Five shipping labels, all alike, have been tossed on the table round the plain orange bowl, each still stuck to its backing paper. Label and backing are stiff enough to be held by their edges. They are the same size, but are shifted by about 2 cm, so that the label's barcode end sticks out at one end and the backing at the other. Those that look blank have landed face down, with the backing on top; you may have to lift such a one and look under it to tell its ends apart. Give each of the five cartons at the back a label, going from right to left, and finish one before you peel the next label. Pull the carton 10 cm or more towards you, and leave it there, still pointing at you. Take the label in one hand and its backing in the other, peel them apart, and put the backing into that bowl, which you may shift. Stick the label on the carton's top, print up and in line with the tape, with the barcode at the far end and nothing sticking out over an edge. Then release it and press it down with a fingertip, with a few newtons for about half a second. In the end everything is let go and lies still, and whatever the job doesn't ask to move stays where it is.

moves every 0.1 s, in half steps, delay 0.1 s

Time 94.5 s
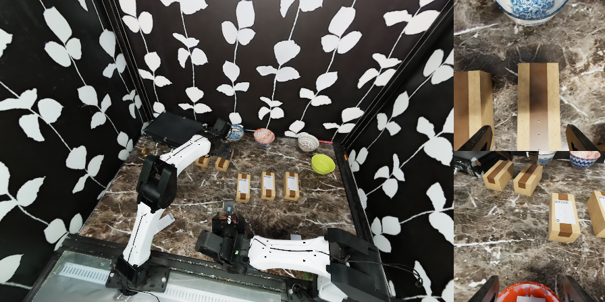C550 R510677322497550587600499503060 L504682399517586549595500468074

R497494509514504500500 L504514485494500503500
R501496508510502499500 L502512488494500503500
R503500506508502497500 L502512490494498503500
R505502505505502495500 L502512488494498503500
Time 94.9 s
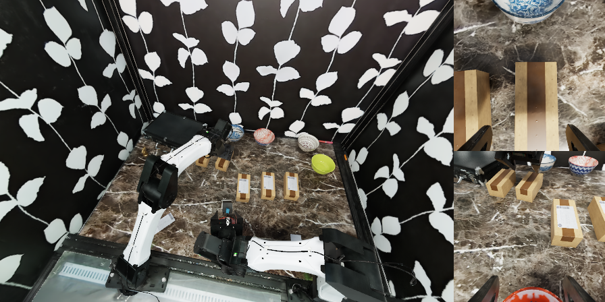C550 R509676322497546589600501503060 L505682399517586548595500468074

R503502504 L502512490
R502504502 L501510492
L497508496
L496506499
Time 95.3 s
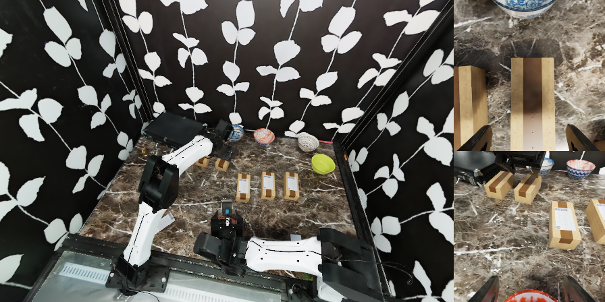C550 R510676323499544590600499502060 L506683398516587547595500468074

L496504501
hold
hold
hold
